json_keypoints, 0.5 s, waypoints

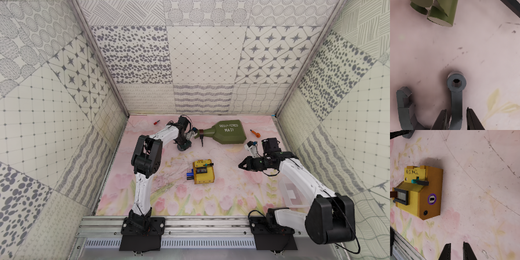R 249 -184 126, 24 60 -76, 16 -80 -58, 14. L 435 117 32, 20 -20 -96, -75 -66 -1, 22. Camera -128 62 882, 63 0 -77, 0 -100 0
{"right": {"points": [219.4, -255.9, 217.3, 245.7, -170.5, 135.4, 251.3, -197.6, 115.9]}, "left": {"points": [411.4, 141.7, 147.4, 419.4, 103.2, 32.1, 450.6, 130.9, 32.6]}}

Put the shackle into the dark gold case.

{"right": {"points": [219.9, -255.6, 217.5, 246.6, -170.7, 135.3, 252.0, -196.9, 116.5]}, "left": {"points": [413.3, 142.0, 133.8, 417.4, 105.0, 17.8, 448.0, 132.5, 17.5]}}
